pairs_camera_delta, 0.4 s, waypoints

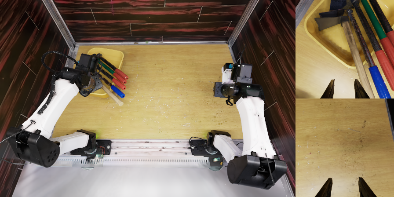R 345 -44 757, 6 -9 99, 100 7 -6, 39. L -271 -59 778, -15 3 99, 89 -43 15, 31. Camera 829, -2 -48 -88

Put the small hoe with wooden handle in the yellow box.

R: position x=+0 y=+0 z=+0 rotation rx=+0.1 ry=+0.0 rz=-0.1 grip=+1 | L: position x=-8 y=+16 z=-27 rotation rx=+4.2 ry=-2.4 rz=+7.8 grip=-1
